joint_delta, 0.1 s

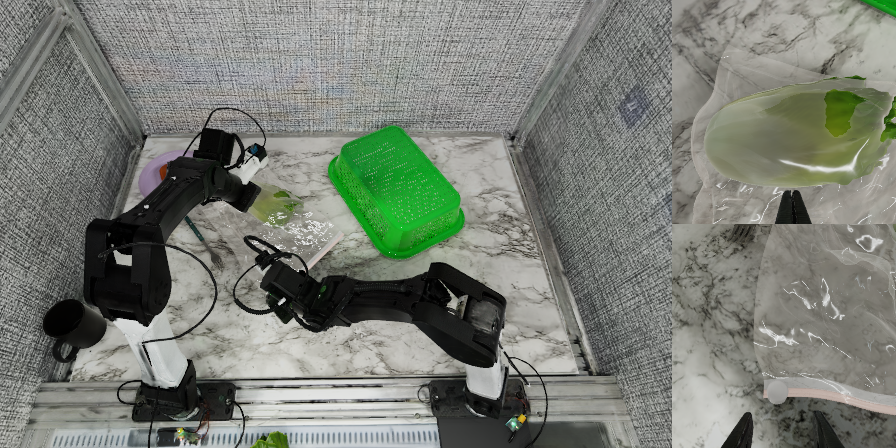R joints 66 113 67 -6 10 16, 226 122 44, 42 46 -78, 72 -69 -2, 35. L joints -9 109 84 -38 12 24, 449 198 111, 40 -28 -88, -58 -81 0, 0. Camera -106 13 894, 52 -2 -85, -2 -100 2

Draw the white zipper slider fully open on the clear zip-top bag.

R505518518504514507501 L499495479503493492500
